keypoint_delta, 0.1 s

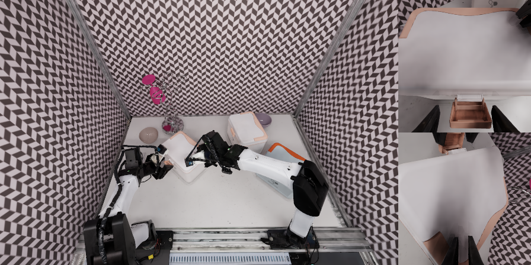R -32 707 440, -58 67 46, -25 -68 69, 9. L -182 741 412, 57 60 57, 71 0 -71, 62. Camera 878, -3 78 63, 100 3 0

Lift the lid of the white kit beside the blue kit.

R501511499507511489504508497 L512489505472546463464550467
